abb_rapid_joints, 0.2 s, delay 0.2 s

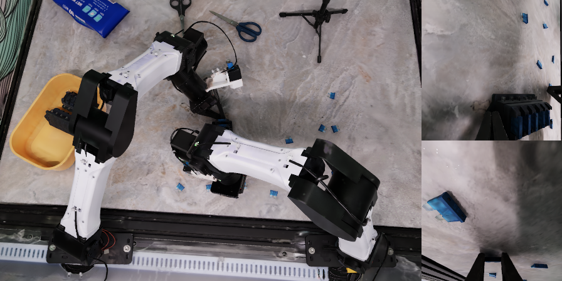R joints 61 117 78 -68 4 -14, 157 -46 14, -7 -27 -96, 97 -26 0, 17. L joints -27 140 107 -65 46 46, 333 -3 19, -40 -60 -69, -80 -13 58, 0. Camera -2 -5 845, 31 3 -95, 1 -100 -3
T_ROB_R: MoveAbsJ [60.6,116.7,78.1,-67.7,3.8,-13.6], vmax, fine, tool0;
T_ROB_R: g_MoveTo 17.3;
T_ROB_L: MoveAbsJ [-27.0,139.5,106.9,-64.9,45.9,46.1], vmax, fine, tool0;
T_ROB_L: g_MoveTo 0.0;

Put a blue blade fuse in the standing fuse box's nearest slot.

T_ROB_R: MoveAbsJ [62.1,102.7,70.7,-61.9,7.0,-1.3], vmax, fine, tool0;
T_ROB_R: g_MoveTo 2.5;
T_ROB_L: MoveAbsJ [-26.7,141.0,106.5,-64.3,41.9,46.5], vmax, fine, tool0;
